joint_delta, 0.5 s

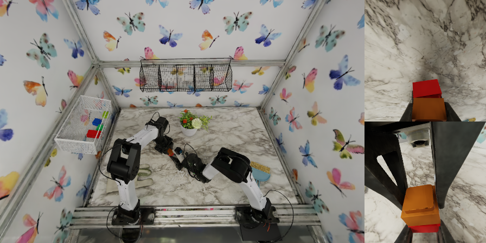R joints 54 131 52 63 2 0, 315 118 36, 60 76 -26, 78 -62 0, 31. L joints -19 109 78 -54 18 -70, 328 141 70, -2 -31 -95, 77 -61 18, 31. Camera -117 65 897, 63 -1 -78, -1 -100 0

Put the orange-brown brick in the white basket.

R497504505485502504469 L504472511490513507469
